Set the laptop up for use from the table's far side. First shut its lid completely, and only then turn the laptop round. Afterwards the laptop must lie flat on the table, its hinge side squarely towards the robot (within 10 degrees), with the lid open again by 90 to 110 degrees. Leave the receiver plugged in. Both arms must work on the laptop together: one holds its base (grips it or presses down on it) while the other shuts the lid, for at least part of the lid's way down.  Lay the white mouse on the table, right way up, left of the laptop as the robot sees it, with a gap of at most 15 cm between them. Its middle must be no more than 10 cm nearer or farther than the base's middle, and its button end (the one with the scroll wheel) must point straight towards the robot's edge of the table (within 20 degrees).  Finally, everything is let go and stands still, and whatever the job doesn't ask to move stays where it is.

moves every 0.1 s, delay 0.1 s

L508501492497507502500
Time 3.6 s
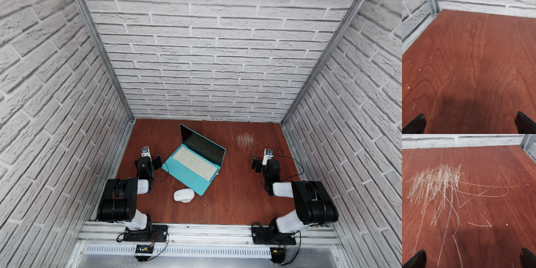C551 R600717377511547587599498489092 L426715378480545587597500523093

L516501485493513504500
L529501471488524508500
L539500463485533511500
L546505456481539513500
L550513451477542514500
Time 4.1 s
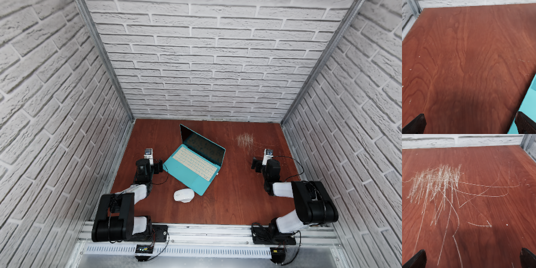C551 R600717377511547587599498489092 L433712371493551586600509503093

L553520446474544514500
L552519445473545515500
L550512447475545514500
L549507447476544514500
L548505445477543514500
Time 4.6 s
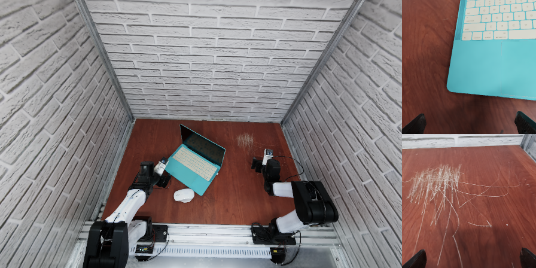C551 R600717377511547587599498489092 L452716355522574564584519449093

L546505443477543514500
L542504443477542513500
L539504443476541514500
L533504448478536512500
L528502453481531511500
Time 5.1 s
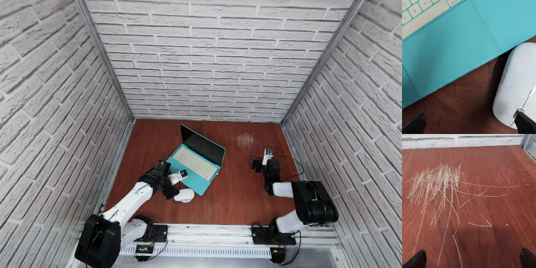C551 R600717377511547587599498489092 L472718337532591526541512409093

L517501465486522508500
L512499474489516506500
L504498484493509504500
L502496490495505502500
L501496494497503501500
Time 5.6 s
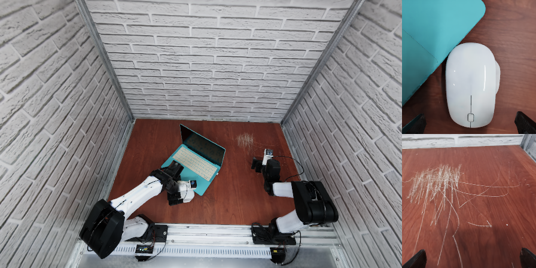C551 R600717377511547587599498489092 L479720327527596505516501401093

L501495496498502500500
L501495497
L501495497
L502496497
L502498497
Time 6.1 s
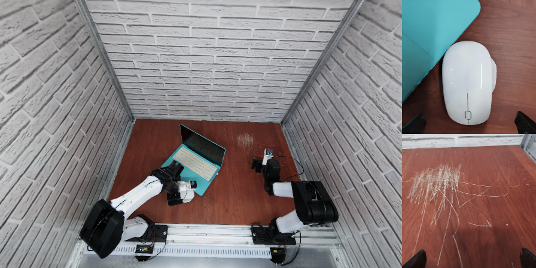C551 R600717377511547587599498489092 L479719326527596504515500401093

L501499498
hold
hold
hold
hold
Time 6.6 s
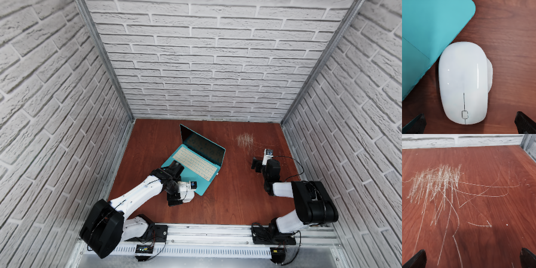C551 R600717377511547587599498489092 L479719326527596502514498401093

hold
L503501502
L505503503
L506504503
L507505504500498500500
L508506505
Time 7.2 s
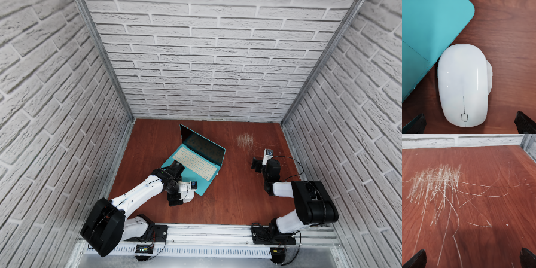C551 R600717377511547587599498489092 L480719326527596502513498401093

L507505505501497500500
L506506506501497500500
L506507506501497500500
L504508505501497500500
L503509504501497501500
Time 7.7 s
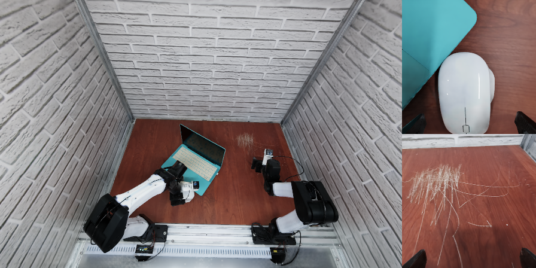C551 R600717377511548587599498489092 L483721327527596501514498401093

L502510503501497501500
L500512501500497501500
L499514500500497502500
L497516499500497502500
L496517497499498502500
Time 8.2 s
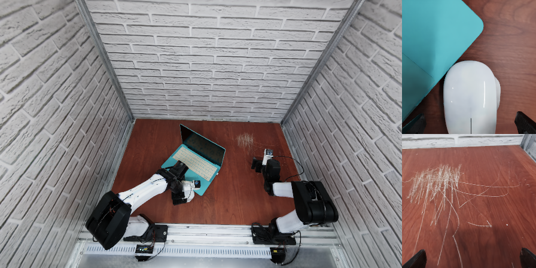C551 R600717377511548587599498489092 L484722328529596503515499401093

L495517497499498502500
L495517498500498502500
L496516498
L496516498500498502500
L496517498500498502500
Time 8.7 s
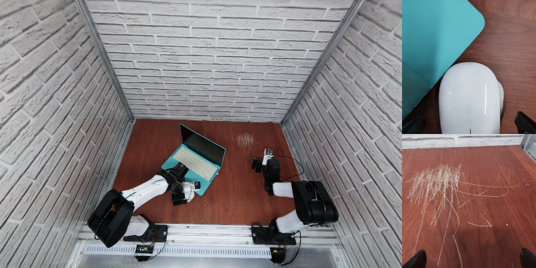C551 R600717377511548587599498489092 L484726328529596503515499401093

L495516498499498502500
L495517497499498503500
L495516497499498503500
L495516497500498502500
L494516497500498502500
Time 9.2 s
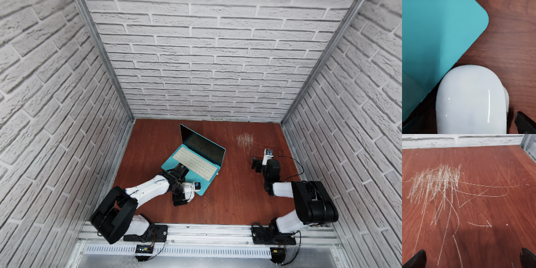C551 R600717377511548587599498489092 L485729328529596503515499401093

L495517497500498502500
L495516497499498503500
L495517497499498503500
L500500500500500500500
hold
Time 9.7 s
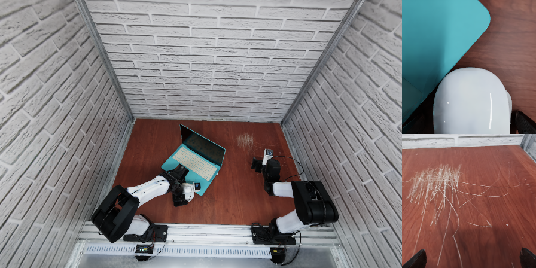C551 R600717377511548587599498489092 L485730328530595503514499401093

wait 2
L500497500
L500494500
L500494500
L500496500
L499498499
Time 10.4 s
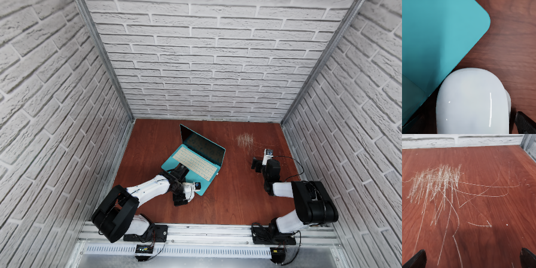C551 R600717377511548587599498489092 L485729329529596503514498401093

L499498499
L500498500
L500498500
L500498500
hold
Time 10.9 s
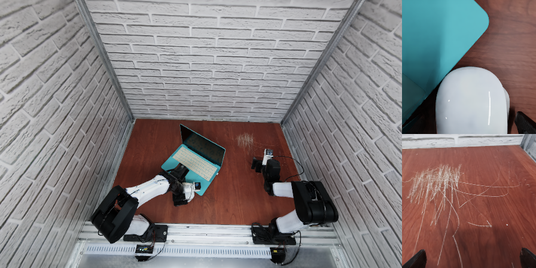C551 R600717377511548587599498489092 L485729328529596503514499401093

hold
hold
hold
L499501500500500500494
L499501500500500500494
L499501500500500500489
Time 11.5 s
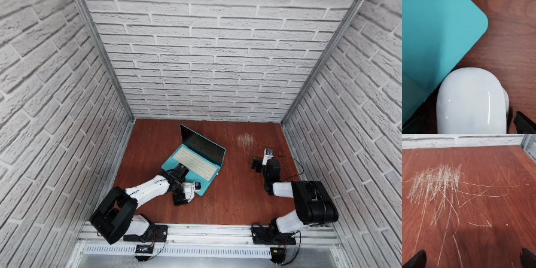C551 R600717377511548587599498489092 L485728328530595503514499401089

L499501500500500500489
L499501500500500500489
L499501500500500500489
L499501500500500500489
L499501499500500500489
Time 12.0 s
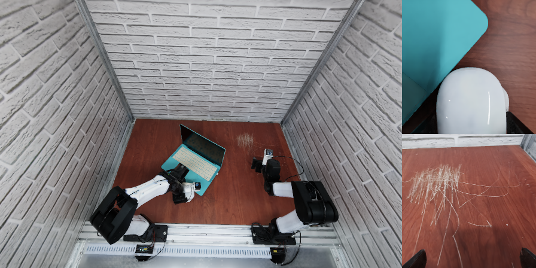C551 R600717377511548587599498489092 L485728328530595503514499401069

L500501499500500500489
L500501499500500500489
L499501499500500500489
L499501500500500500489
L499501499500500501494
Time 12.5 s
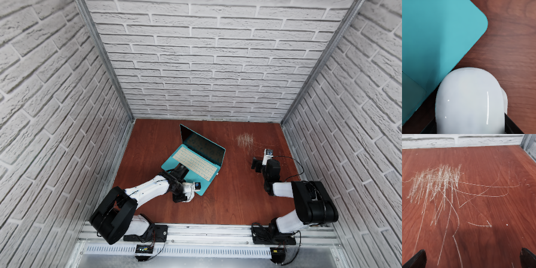C551 R600717377511548587599498489092 L485728328530595504514499401058

L500501499499500501494
L499501499499500501494
L499501500500500501504
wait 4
R500500500500500500460 L499488500
R500500500500500500460 L499475500
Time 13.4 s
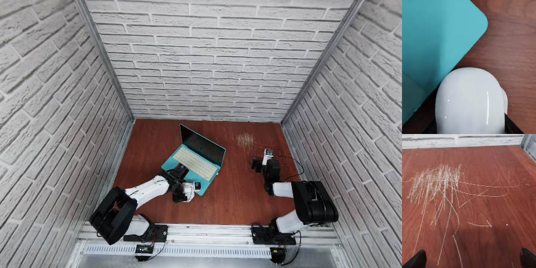C551 R600717377511548587599498489083 L485728328530595504514499401058

R500500500500500500460 L484459508500488500500
R500500500500500500460 L471447519502476498500
R487493502496494499460 L453456526502463498500
R473486503493488497475 L442472526500455500500
R452472507487478495494 L437487523497452500500
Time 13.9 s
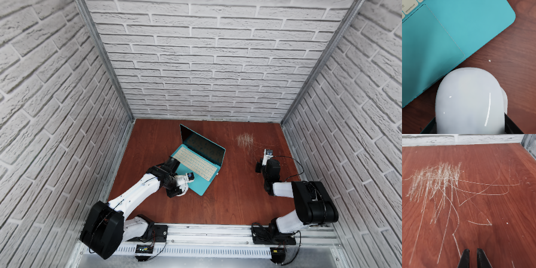C551 R599717377510549586599498490004 L474716334528595513538501408058

R434464508483470493500 L438492525498451500500
R426466504477465491500 L438494528501450499500
R424476496472464489500 L439495531502450499500
R426486489468463488500 L438500534503450500500
R428491486466463487500 L438504537504450500500
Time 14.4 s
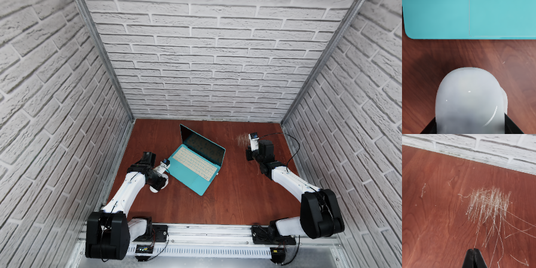C551 R573694387483559579596491527000 L447716341514597522587498451058

R429495484464463486500 L449513535504458501500
R430493481465462485500 L460519533505466501500
R439494478468465487500 L476520527506479501500
R450497474471469488500 L487520520505487501500
R469506471474477489500 L493514514505493501500
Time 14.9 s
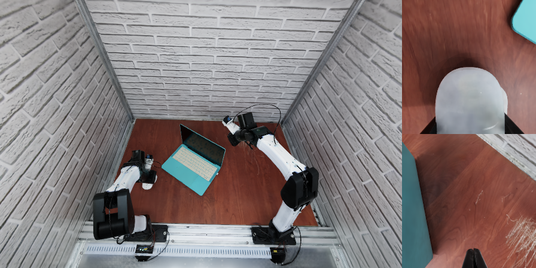C551 R543680393465581547573492568000 L431725348503597523600498493058

R480510472478482491500 L495509512504495501500
R492514472482488493500 L496503511504497501500
R498514476486493495500 L496502509503497501500
R500513481490495497500 L497501506503498501500
R499510486493497498500 L497501505
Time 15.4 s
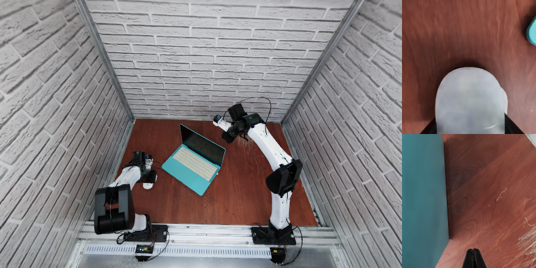C551 R536679389465590528560499580000 L430728350502597525600499496058

R497508490494497499500 L498501504
R497507492495497500500 L498501503
R496506494496498500500 L498501502
R497504496 L499500501
R498502498 L499500501
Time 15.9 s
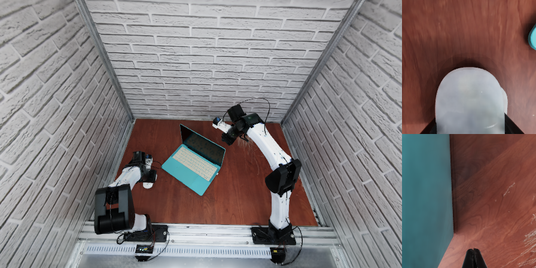C551 R536681387466591522558502581000 L430728351501596527600499497058

hold
hold
hold
L500500500499500500534
L500500500499500500534
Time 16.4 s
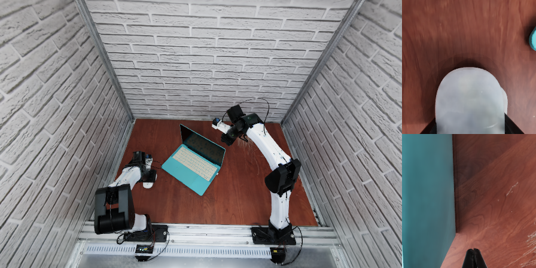C551 R535682386465591521558503581000 L429728351501596527600499498064

L500500500500500500521
hold
L500498501
L500498501
L500498501
L500498501
L500486500
L500475498
L510461501504505498500
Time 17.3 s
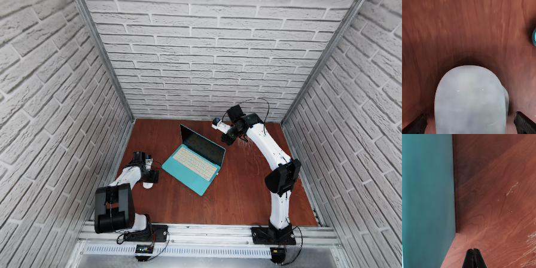C551 R535682386465591521558503581000 L429728350501597525600499498091

L520453506509510497500
L538470510514520495500
L555490513518528493500
L564507516520534491500
L566512520522535491500
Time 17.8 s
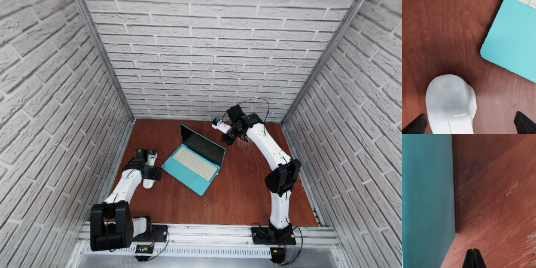C551 R535682386465591522558503581000 L439718353509592538598498481091

L558505526525532491500
L553498530526529491500
L540496526521522493500
L532495521517518494500
L522494515513512496500
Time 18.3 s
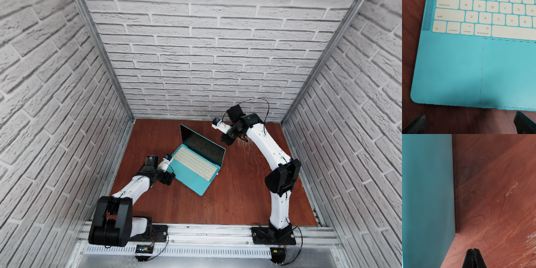C551 R535682386465591522558503581000 L458722358532581549587497450091

L515495509509508497500
L510497504506506498500
L508498503504505498500
L507499501503505498500
L507500500502505499500
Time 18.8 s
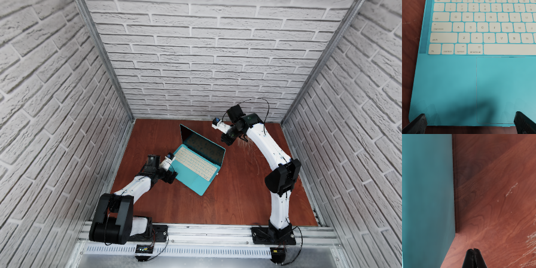C551 R535682386465591522558503581000 L461721362536576554584499445091

L506501499501504499500
L504501499
L503500499
L501500500
hold
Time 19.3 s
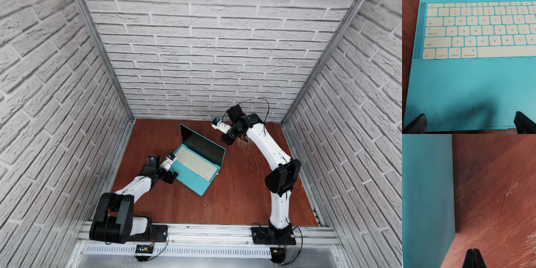C551 R535682386465591522558503581000 L463721362539575553582499442091

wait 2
L500503500
L501506501
L501506501
L501507501
L500507502
L500506502
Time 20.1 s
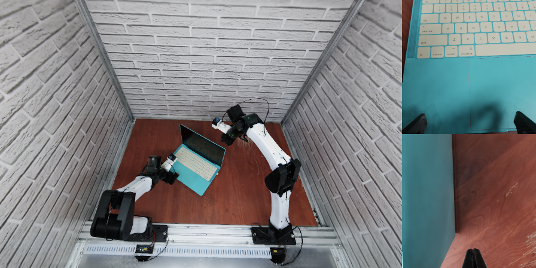C551 R535682386465591522558503581000 L463723361539575553581499441091

L499507501
L499506502
L499506502
L499506502
L499507502
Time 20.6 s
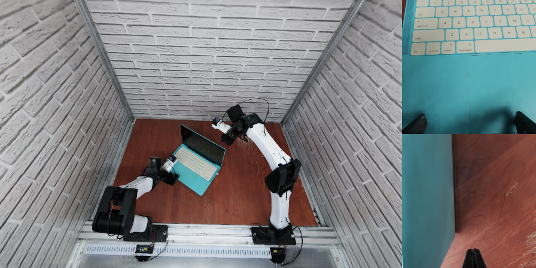C551 R535682386465591522558503581000 L464726361540576552581499441091

L498506502
L498507501
L500500500500500500500
L500500500
hold
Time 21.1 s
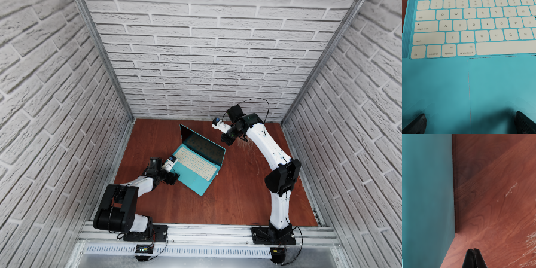C551 R535682386465591522558502581000 L464727362540574554581499441091

hold
R497501492 L498507493
R493501484 L497514487
R485499472 L496517485
R476487464503501502500 L496520482
R470479462505501503500 L496521483495500502500
